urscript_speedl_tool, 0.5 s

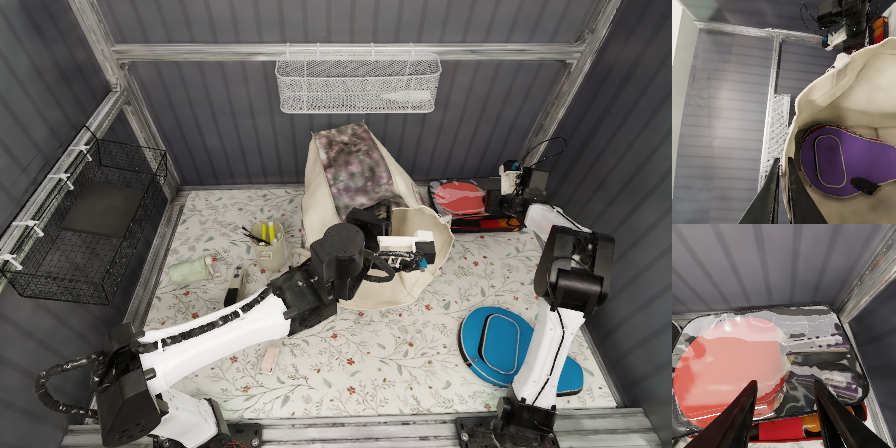R 470 765 737, 0 63 78, 100 2 -1, 59. L 90 481 444, 47 0 88, 11 99 -5, 7. Camera 865, 0 77 64, 100 0 0

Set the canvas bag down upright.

speedl(in_tool([0.000, 0.002, -0.006, -0.01, 0.00, 0.00]), a=5) # right
rq_move(94) # right
speedl(in_tool([0.000, 0.000, 0.000, 0.00, 0.00, 0.00]), a=5) # left
rq_move(255) # left
